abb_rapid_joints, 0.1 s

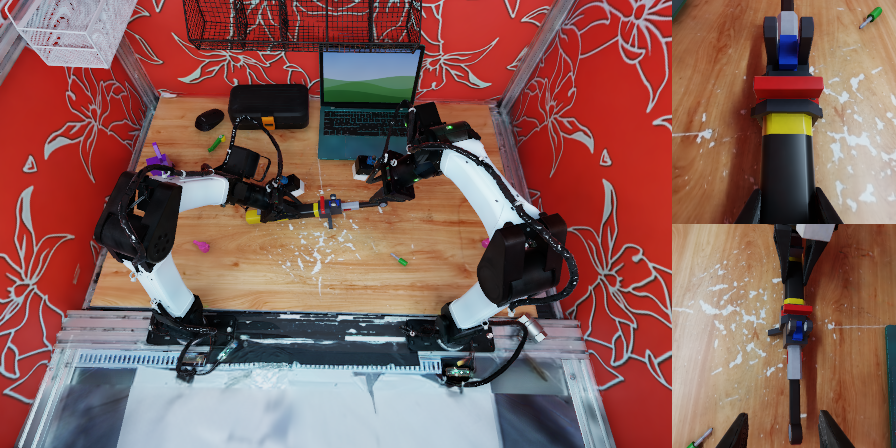R joints 18 91 80 -62 -35 -76, 289 -114 181, 4 62 -79, 99 10 13, 43. L joints -17 103 53 -13 49 57, 307 74 53, 5 -80 -59, -100 -7 0, 33. Camera -154 -33 869, 46 0 -89, 2 -100 1
T_ROB_R: MoveAbsJ [17.6,91.3,79.5,-61.8,-34.7,-75.9], vmax, fine, tool0;
T_ROB_R: g_MoveTo 42.8;
T_ROB_L: MoveAbsJ [-16.9,103.1,52.5,-13.2,48.8,57.1], vmax, fine, tool0;
T_ROB_L: g_MoveTo 33.0;

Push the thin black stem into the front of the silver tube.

T_ROB_R: g_MoveTo 43.1;
T_ROB_L: MoveAbsJ [-16.7,103.1,52.1,-12.1,48.9,57.4], vmax, fine, tool0;
T_ROB_L: g_MoveTo 20.7;
